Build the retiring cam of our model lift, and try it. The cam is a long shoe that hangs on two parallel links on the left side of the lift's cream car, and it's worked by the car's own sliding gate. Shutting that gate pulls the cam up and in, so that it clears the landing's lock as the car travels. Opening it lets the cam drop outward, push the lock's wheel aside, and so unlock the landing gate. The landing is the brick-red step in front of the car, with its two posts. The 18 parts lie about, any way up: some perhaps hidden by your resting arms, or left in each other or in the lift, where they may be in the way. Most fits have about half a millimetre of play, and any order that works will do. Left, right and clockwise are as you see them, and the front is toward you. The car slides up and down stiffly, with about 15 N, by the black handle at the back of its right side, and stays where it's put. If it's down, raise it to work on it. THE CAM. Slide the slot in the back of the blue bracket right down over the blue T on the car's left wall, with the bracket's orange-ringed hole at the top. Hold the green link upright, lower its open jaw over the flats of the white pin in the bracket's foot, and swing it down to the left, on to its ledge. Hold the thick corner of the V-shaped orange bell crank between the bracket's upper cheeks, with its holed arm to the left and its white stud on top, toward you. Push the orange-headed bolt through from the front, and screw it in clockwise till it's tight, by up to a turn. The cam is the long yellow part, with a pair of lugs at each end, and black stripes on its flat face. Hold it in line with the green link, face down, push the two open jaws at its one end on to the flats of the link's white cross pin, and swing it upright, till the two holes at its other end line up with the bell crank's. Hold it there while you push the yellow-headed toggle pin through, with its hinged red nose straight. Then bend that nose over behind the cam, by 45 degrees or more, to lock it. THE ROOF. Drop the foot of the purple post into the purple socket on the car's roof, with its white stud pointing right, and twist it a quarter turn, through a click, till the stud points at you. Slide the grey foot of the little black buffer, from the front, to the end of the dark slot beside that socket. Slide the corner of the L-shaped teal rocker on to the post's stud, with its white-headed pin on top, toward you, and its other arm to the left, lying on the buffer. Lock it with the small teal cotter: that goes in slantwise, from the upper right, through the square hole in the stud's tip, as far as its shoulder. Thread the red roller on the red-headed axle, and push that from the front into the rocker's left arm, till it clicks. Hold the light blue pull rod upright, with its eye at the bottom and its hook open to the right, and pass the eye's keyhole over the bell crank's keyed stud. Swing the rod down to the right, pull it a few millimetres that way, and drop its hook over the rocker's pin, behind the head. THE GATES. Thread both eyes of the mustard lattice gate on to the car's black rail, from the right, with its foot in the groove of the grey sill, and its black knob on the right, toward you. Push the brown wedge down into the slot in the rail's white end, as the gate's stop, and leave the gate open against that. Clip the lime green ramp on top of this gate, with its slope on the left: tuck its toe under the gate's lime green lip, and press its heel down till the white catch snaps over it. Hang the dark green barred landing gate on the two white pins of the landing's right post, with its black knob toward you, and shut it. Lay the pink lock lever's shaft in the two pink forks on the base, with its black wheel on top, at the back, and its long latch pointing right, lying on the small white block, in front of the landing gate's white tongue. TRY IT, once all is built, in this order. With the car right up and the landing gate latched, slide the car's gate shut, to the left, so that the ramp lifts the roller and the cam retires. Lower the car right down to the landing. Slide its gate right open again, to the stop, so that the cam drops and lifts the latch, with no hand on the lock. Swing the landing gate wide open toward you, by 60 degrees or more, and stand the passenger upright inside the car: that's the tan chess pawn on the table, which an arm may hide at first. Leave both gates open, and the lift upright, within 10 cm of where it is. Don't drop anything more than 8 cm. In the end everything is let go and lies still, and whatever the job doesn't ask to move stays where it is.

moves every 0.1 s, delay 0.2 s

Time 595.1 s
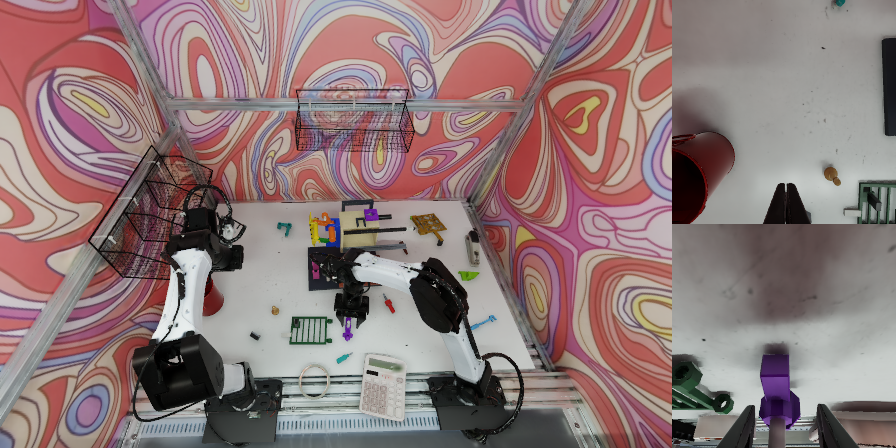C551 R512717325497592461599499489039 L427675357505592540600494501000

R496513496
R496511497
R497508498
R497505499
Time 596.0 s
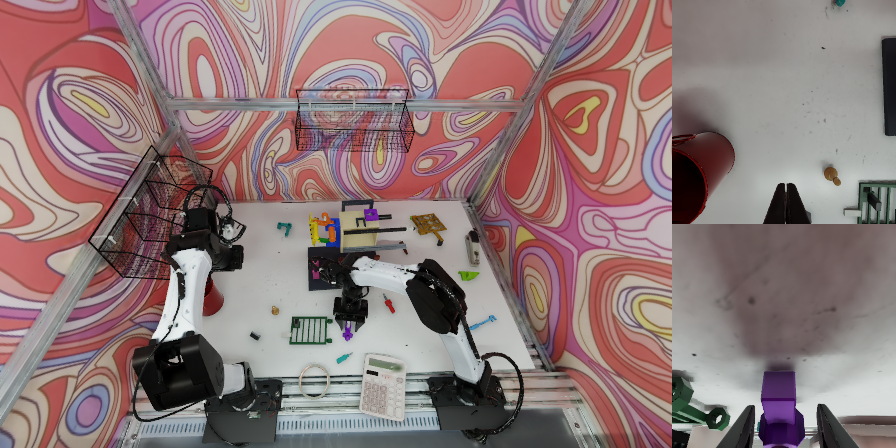C551 R511720324496592461600500491039 L427675357505592540600494501000

hold
hold
hold
hold
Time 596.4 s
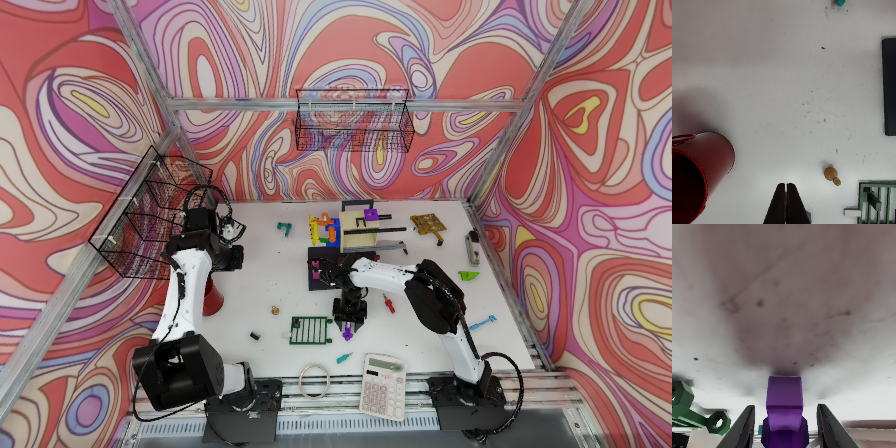C551 R511721323496592461600500491039 L427675357505592540600494501000

R501500500500500500461
R501500500500500500461
R501500500500500500483
R500499500500500500483
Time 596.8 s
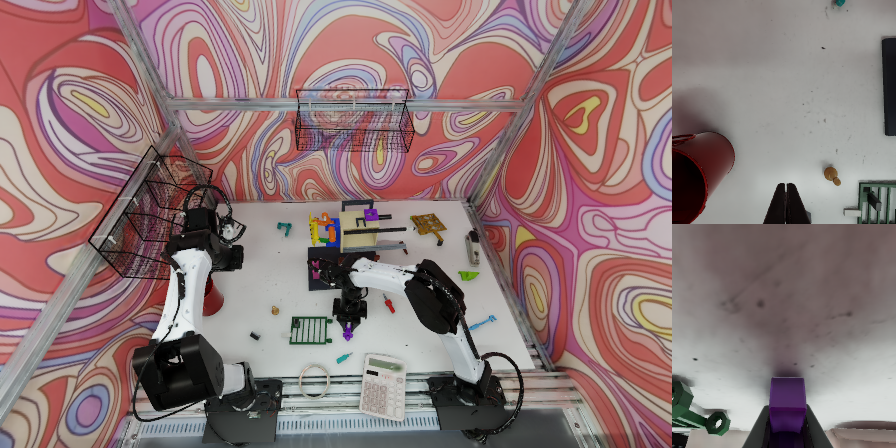C551 R511721323497592461600500492018 L427675357505592540600494501000

R500499500500500500483
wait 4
R500487500
R500475500
R497460500501497505490
R491448502503494511490
R488437501506491518490
R485428499507489523490
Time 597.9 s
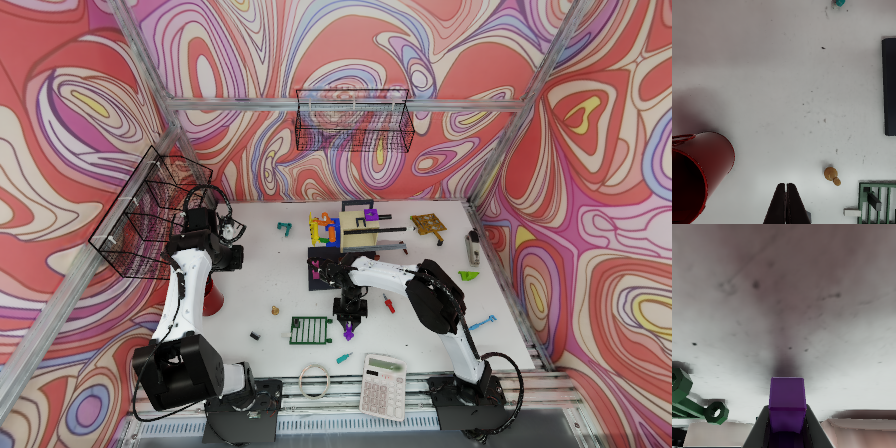C551 R511718323498592460600499493018 L427675357505592540600494501000

R485425497507487526490
R485427496507486527490
R487431494508485526490
R489432494508485526490
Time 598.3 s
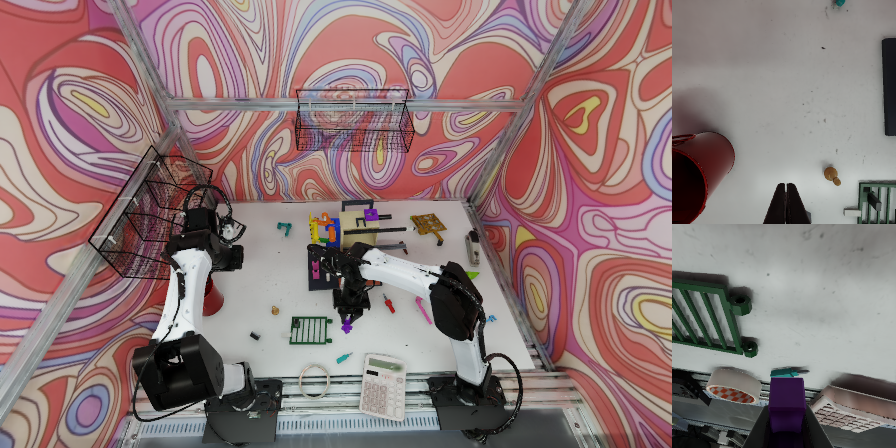C551 R508699323483592466598520506018 L427675357505592540600494501000

R490432494509485526490
R490431494510484527490
R491433495511484527490
R492433495511485528490
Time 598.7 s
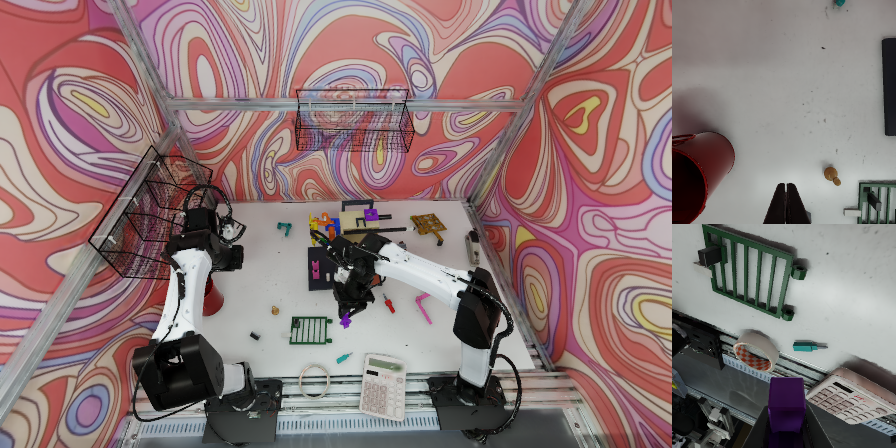C551 R506684322470590469590538522018 L427675357505592540600494501000

R493435497512485528490
R493435498512485528490
R493436502514485528490
R493437505514485528490
